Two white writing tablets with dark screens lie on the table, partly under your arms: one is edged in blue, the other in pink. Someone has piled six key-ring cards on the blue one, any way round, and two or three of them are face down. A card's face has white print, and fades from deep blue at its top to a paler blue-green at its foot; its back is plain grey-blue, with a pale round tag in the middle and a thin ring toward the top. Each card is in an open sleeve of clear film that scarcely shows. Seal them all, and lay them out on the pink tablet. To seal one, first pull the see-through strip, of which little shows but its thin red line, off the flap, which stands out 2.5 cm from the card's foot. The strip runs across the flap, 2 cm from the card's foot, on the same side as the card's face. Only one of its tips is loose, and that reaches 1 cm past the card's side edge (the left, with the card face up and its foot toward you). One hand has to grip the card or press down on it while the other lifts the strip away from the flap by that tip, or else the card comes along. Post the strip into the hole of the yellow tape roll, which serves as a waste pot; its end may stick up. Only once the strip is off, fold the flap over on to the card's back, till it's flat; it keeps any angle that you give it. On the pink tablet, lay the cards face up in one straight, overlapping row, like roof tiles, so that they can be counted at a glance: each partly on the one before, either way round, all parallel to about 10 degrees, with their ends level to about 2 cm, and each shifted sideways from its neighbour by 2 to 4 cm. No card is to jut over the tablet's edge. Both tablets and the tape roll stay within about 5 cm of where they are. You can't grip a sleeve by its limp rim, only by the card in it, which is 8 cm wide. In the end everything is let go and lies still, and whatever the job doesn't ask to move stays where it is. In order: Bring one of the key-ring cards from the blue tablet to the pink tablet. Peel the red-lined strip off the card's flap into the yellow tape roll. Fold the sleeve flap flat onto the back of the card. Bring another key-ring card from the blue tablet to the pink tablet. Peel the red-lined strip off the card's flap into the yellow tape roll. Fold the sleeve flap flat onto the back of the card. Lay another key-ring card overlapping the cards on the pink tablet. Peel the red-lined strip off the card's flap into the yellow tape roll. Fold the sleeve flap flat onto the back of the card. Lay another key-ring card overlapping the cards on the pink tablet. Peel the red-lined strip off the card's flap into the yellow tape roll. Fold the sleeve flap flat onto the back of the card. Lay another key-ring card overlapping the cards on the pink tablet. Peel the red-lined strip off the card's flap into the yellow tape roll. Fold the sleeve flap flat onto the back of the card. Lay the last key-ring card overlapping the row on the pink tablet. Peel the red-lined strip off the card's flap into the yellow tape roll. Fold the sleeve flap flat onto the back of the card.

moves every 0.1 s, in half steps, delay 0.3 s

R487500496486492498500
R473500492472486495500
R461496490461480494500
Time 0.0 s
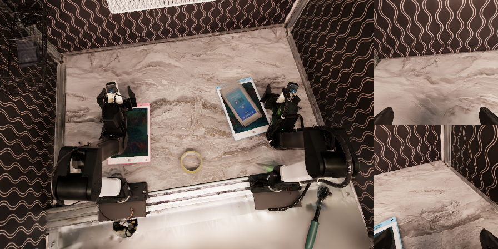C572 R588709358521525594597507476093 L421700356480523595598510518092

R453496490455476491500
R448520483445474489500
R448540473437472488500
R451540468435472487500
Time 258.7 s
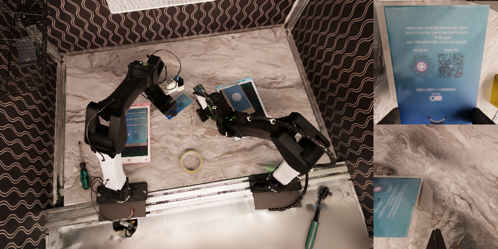C572 R502719348450560563577499563000 L475715337539589478558458430075

R477498480
R468498474
R471496479
R475496482
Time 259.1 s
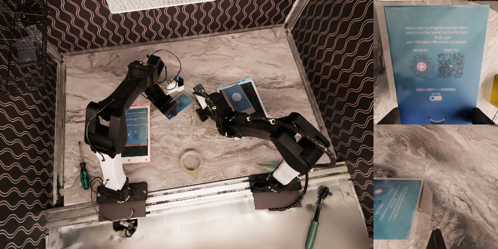C572 R502719348450559563578498563000 L475715337539589478558458430075

R474494484
R474492486
R475488490
R480484497
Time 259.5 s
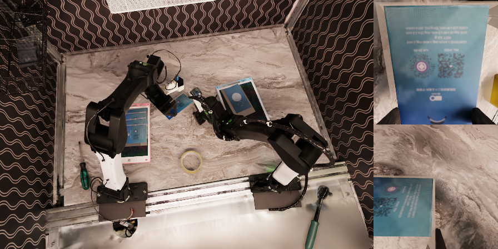C572 R499719345451560563578497563000 L475715337539589478558457431075

R481474505
R481468507
R481468507
R483472503
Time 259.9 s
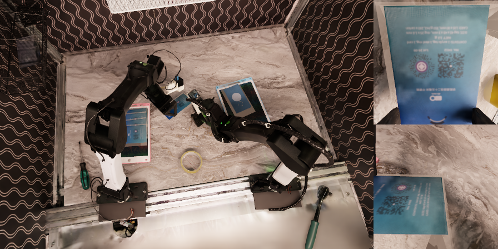C572 R497719343450560563578498563000 L475715337539589478558458431075

R486476502 L503498496
R486476502 L501498496
R486476502 L501498496
R486476502 L501498496
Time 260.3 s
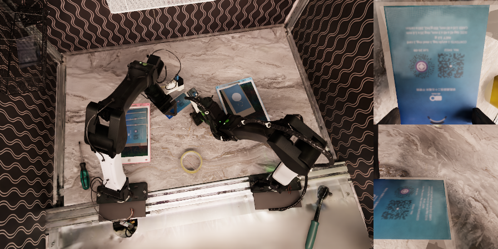C572 R496718344451561563578498563000 L475715337539590479558458430075

R488478502 L501498496
R494484501
R496486501
R496486501
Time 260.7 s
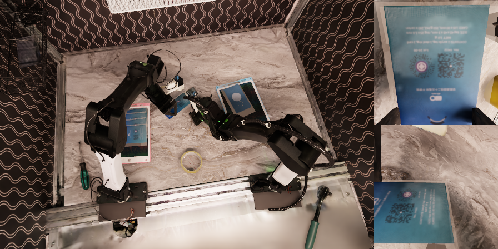C572 R495717344451560563578498563000 L475715337539589478558458430075

R498486502
R497486504
R497486504
R495488503
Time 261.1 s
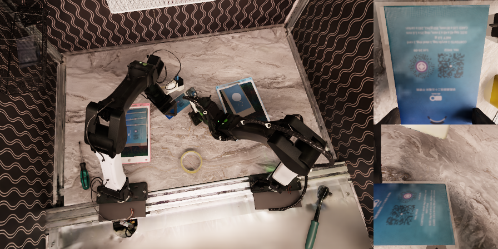C572 R495717344451561563578498562000 L475714337539589478558457431075

R495488503
R495490503
R495490503
R495490503
R495490503
R495492503
R495492503
R495492503
R495492503
R495494503
R497494504
R497494504
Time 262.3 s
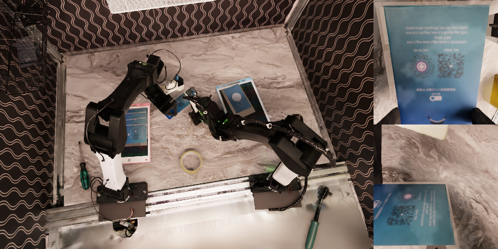C572 R495717344451561563578498562000 L475714337540589478558457431075

R498496502
R498496502
R498496502
R498496502
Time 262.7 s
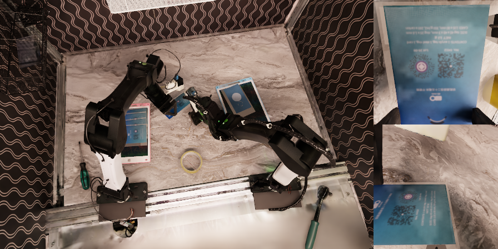C572 R495716344451560563578499562000 L475714337540589478558457431075

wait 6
R521488483498500502500
R540478464
R562470445496502499500
R559492451493502495500 L500502498
R575542464475504478514 L477500482508510503490
R594596473456506460514 L451500468515520505490
R590620472452504456509 L456496473515518505490
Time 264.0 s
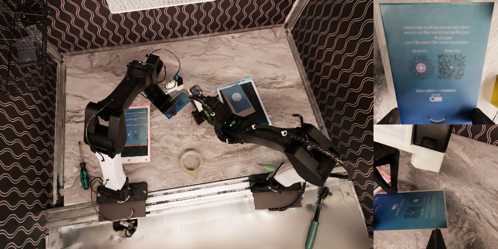C572 R497703342445550567578501563000 L474714337539590479558458431075

R588604472452504458500 L459482489522518502490
R585594475450504457518 L450480496528520501490
R592592483445504455518 L433488479530526503490
R595592487445504455510 L431488477530526505490
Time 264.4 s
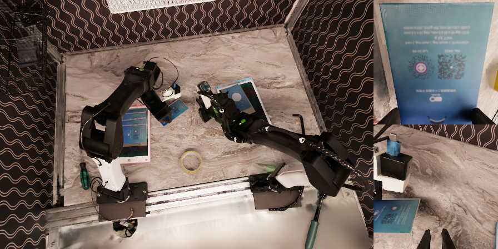C572 R504700342448554566580503561013 L469716331534591476555461426075

R601602480439502452519 L430486481534530503490
R602614472433502449518 L428490480536532506490
R586620459439500454510 L447494491528524503490
R566618446446498461500 L471494505522516502490
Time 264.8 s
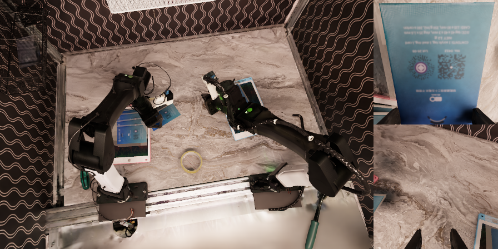C572 R511697348454563562582503557035 L459714325529594482548470418075

R563612439447496463500 L478496511520516501490
R574604455443500462518 L457504493522520504490
R588598470438502459518 L435506477528526505490
R596596471436504457510 L431502479532526505490
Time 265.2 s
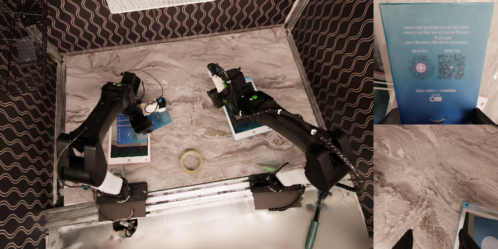C572 R518700351462574555584502555049 L452714321525596489539479410075

R599600461430504456519 L430504481534530505490
R599602449426502456518 L430510483535534508490
R596598445428502458510 L434512483531532507490
R599596441426502460508 L434512483531534507490
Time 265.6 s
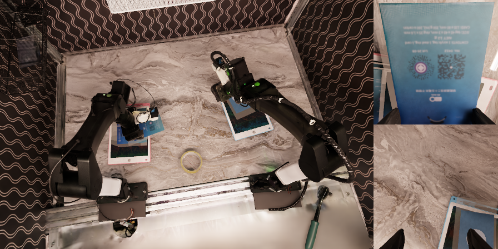C572 R525700356470582549585501552071 L442715315521598495531488406075

R593592436425502461508 L439510488531534507490
R588586435427502464500 L443510487529532507490
R579584428432502467500 L455506493525528506490
R572586420436500469500 L473500506519522505490
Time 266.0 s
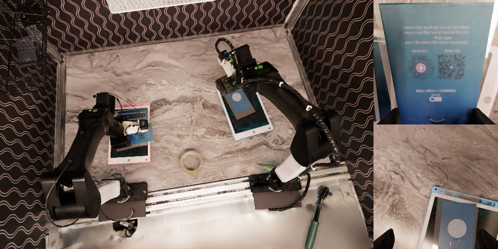C572 R534703362480591537587499549090 L432718309518598504519501402075

R566590420440500472500 L488498512514516502490
R563590425442500472500 L496498513510510502490
R559586426443502475500 L498498512508504499490
R554580428447502475500 L498498512508502499490
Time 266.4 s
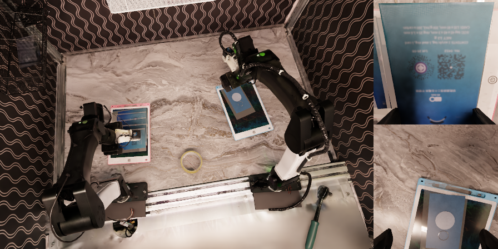C572 R540705364487596526588499548092 L425719306516598511508509401075

R552576427449502478500 L498498510506500499490
R552574427449500478500 L499498508
R554576428449502478500 L499498506
R551572425451500480500 L501498504
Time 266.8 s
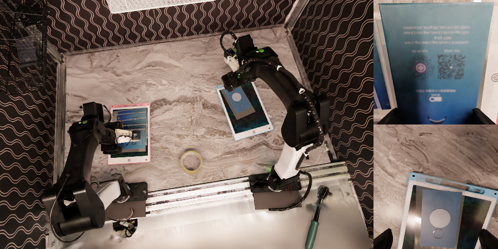C572 R542708364491597520588498547092 L425719306515598512505511401075

R545568422453500480500
R541562422454500482500
R539560421454500482500
R537560423454500482500
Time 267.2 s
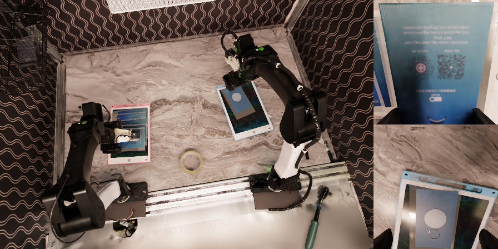C572 R544711365493598518588498547092 L424719307515598514505513401075

R537560423454500482500
R534554427458500483500
R529534434465500488500
R521516443475500492500
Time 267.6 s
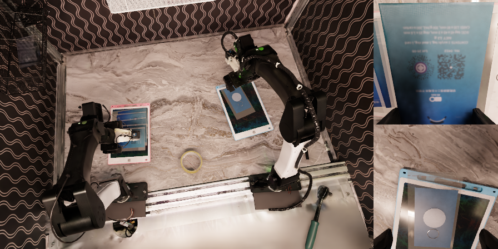C572 R545713364494599515588498547092 L425719307515598514505513401075

R516510454481500493500
R512506463485500495500
R506500477490500496500
R502498486
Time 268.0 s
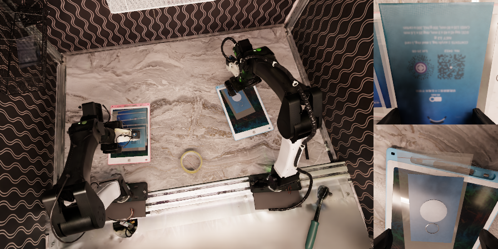C572 R548718359499600504588499547092 L425719307516598514505513401075

R501498492
hold
hold
R497496504
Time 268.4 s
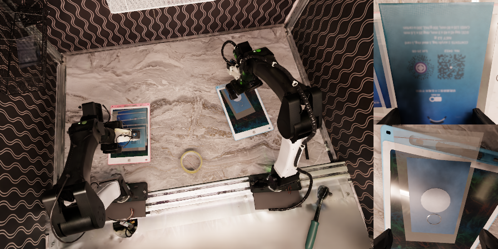C572 R549718356501600498588500547092 L425719307516598514505513401075

R497496504
R497496504
R499496504
R499496504
R499496504
R497496504
R497496504
R497520506502504500500 L500514500499500504490
R495538507502508500500 L500526500499500508490
R494550509502510500500 L498534500500498510490
R495554507500512500500 L495534503500498512490
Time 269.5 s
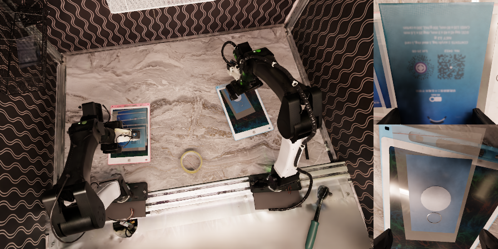C572 R550718355501600498588500547092 L425719307516598514505513401075

R494550509500510500500 L491526507502496511490
R495550505498508500500 L490522511503496509490
R496546501496506499500 L490520509501498508490
R498544500 L493520507501498506490
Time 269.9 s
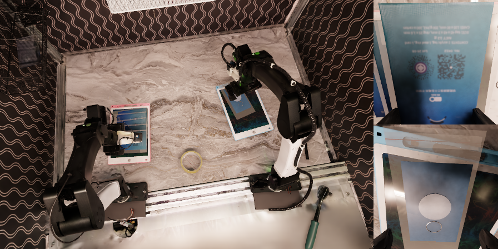C572 R549722356501600500590500544092 L426723306514598513504512401075

R498544500 L493520505501498506490
R498544498 L493520505
R499544496 L493520505
R499540496 L493518505
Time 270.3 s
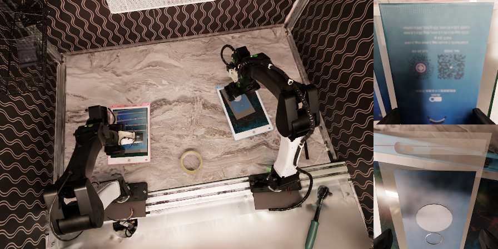C572 R549726357500600500591499542092 L425725307512598514505513401075

R499534496 L495514505
R499528496 L495510505
R499526496 L495508505
R499526494 L493508503
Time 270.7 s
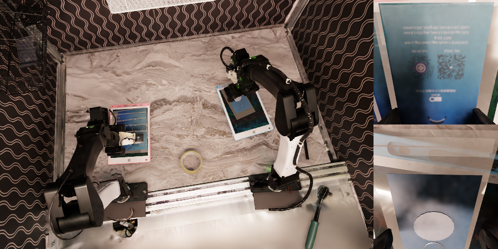C572 R549729357500600500591499542092 L425727307512598514505514401075

R499526494 L494508501
R499522494 L496506501
R499514494 L498504502
R499514494
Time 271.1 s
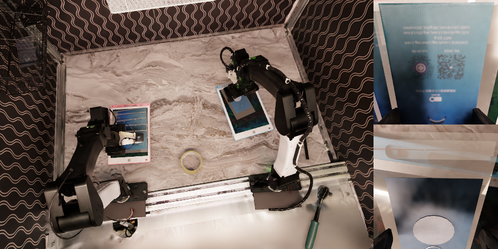C572 R549730357500600500591499542092 L425727307511598515505514401075

R499512494
R499514494
R499512494
R499512494
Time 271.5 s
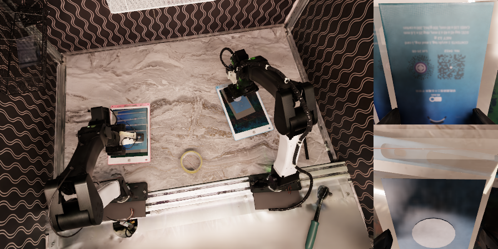C572 R549730357501600500591500541092 L424728307510598514506514401075

R501512494
R501512494
R501512494
R499512494
R499512494498500500495 L500500498498500500514
R501512494498500500495 L500500498498500500506
R501512494496500499494
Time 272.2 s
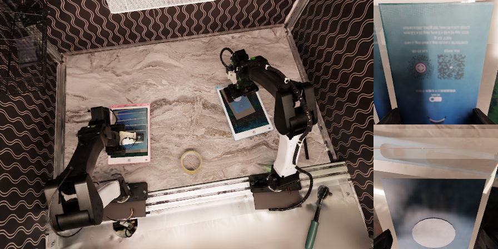C572 R549730357501600500591500541092 L424728307510598514506514401075

R501512492496498499494
R501512492496498499494
R501512492496498497494
R501512492496498497494
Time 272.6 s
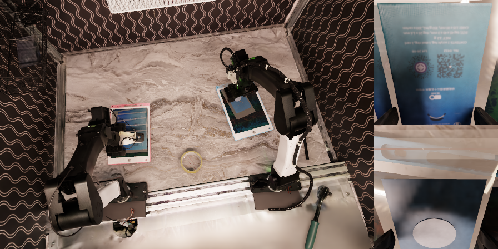C572 R549730357500600500591500540085 L424728307510599514506513401081

R501512492496498497494
R501512492496498499494
R503512492496500499494
R503512492496498497495
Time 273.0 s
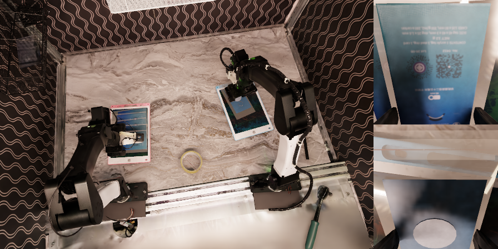C572 R549730357500600500591500540077 L424728307510599514506513401081

R503512492496498497495 L499498504
R503512492496498497507 L499498504
R503512492 L499498504
R503512492 L499498504
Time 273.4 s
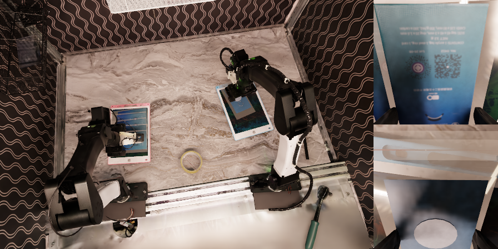C572 R549730357500600500591500541076 L424728307510599513506513401081

R503512492
R503512492
R503512492
R503512492
R503512492
R503512492
R503512492
R503512492
R503512492
R503512492
R503490492 L500492500502500500511
R503468492 L500486500502500500511
R499442494498500502500 L500468500500500500506
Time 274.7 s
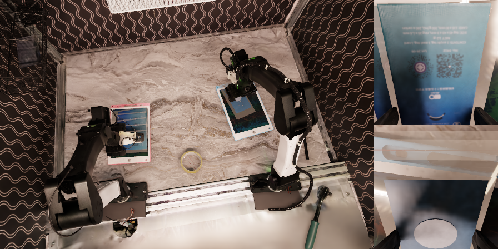C572 R549730357500600500591500541076 L424728307510599513506513401081

R495416493501502506500 L500452498
R484408497510508516500 L508440499503494492500
R475408502517512523500 L517438497506486487500
R469408503523514530500 L529452495507478479500
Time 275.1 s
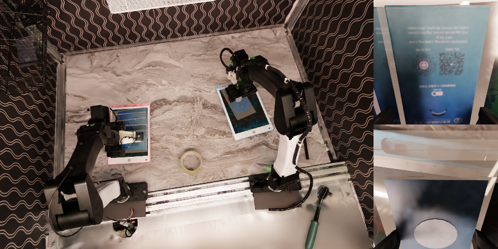C572 R549730356501600498591500540076 L424725308510599514506513401091

R467414503525514532500 L537464498509472471500
R465422506527516535500 L540474502509468467500
R462426512528516537500 L543476507512468465500
R459426516528516537500 L543478509512466465500
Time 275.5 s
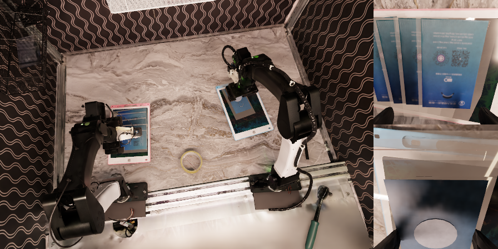C572 R547724354495600499593505536076 L426717310512597520512518402091

R459422518530516537500 L545480509514466466500
R458420522532516540500 L545482511514466464500
R458418520532516540500 L544482515514466464500
R456416519532516542500 L543478519514468462500
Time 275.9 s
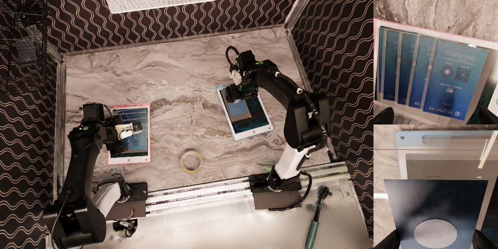C572 R544721351483598505595515528076 L430712311521594528530521407091

R456416521532514542500 L543478521514468462500
R454414521532512542500 L543476521513470460500
R452414521531510544500 L545474522511472457500
R450412520529508545500 L545472524509476455500
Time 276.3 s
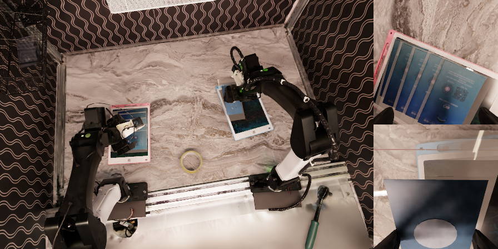C572 R540718350471594515594526521076 L436710312529588537548520414091

R450410518529506545500 L545470524510478453500
R450406518529504545500 L545470522508480453500
R451404516529502545500 L547468522508482453500
R449402516531502548500 L547466524508482451500
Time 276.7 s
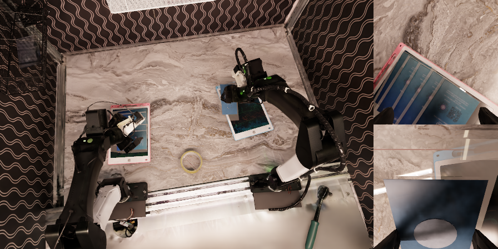C572 R536715350458588522591539516076 L441706315538581545562513423091

R449402516531500548500 L547466524508484451500
R449402514531500548500 L547464524508484451500
R449398514531498548500 L547460524508486451500
R449394514531496548500 L546458526506488450500
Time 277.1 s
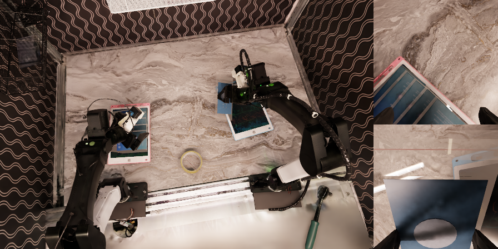C572 R531712349446579528584553514076 L447703317549571550572500430091

R449392512530496550500 L544456525504490450500
R447390512530492550500 L544456525502494450500
R448388508528490549500 L547458524500498451500
R448386508529488547500 L547458522496500451500
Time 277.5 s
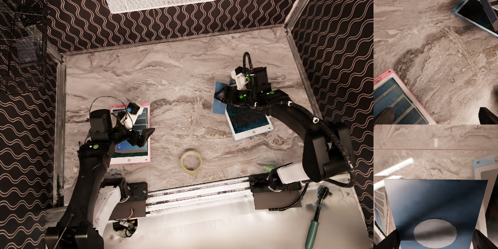C572 R526709348434568532574566514076 L453700319559560554575483437091

R451384504529486547500 L547456522496504451500
R451386500529484547500 L545456520496504451500
R452388498529484547500 L544456517498506453500
R452388498529482545500 L546454516498506453500
